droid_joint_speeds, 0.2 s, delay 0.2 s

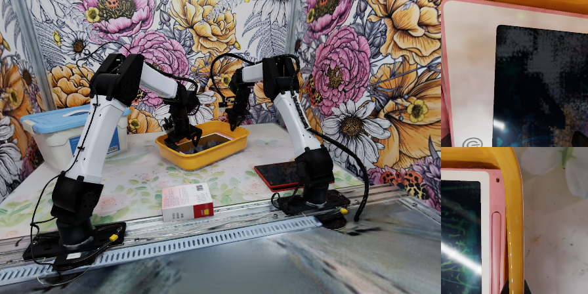R joints 7 136 124 -65 -10 -21, 503 -212 71, 20 19 -96, 49 -87 -7, 8. L joints -37 127 100 -49 -2 -70, 388 16 37, 22 -12 -97, 52 -83 22, 92. Camera -489 86 411, 90 -22 -39, -23 -97 0

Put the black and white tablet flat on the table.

[0.02, 0.01, 0.00, -0.04, -0.04, 0.01, 1.00, 0.02, -0.12, -0.08, -0.01, 0.02, -0.01, 0.01]
